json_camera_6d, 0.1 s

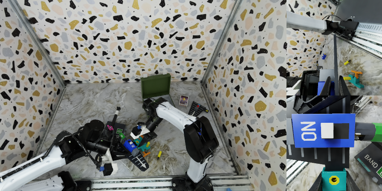R -28 235 733, -59 80 11, -67 -56 48, 34. L -70 257 637, 89 39 23, -45 82 35, 11. Camera 884, 0 -64 -77
{"right": {"position": [-0.028, 0.235, 0.733], "rotation": [-0.452, -0.210, -0.867, -0.669, -0.563, 0.485], "gripper": 0.034}, "left": {"position": [-0.070, 0.257, 0.637], "rotation": [0.052, 0.417, -0.908, -0.445, 0.823, 0.352], "gripper": 0.011}}

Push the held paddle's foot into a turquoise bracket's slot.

{"right": {"position": [-0.026, 0.236, 0.734], "rotation": [-0.447, -0.212, -0.869, -0.670, -0.563, 0.483], "gripper": 0.000}, "left": {"position": [-0.071, 0.257, 0.637], "rotation": [0.053, 0.415, -0.908, -0.444, 0.824, 0.351], "gripper": 0.030}}
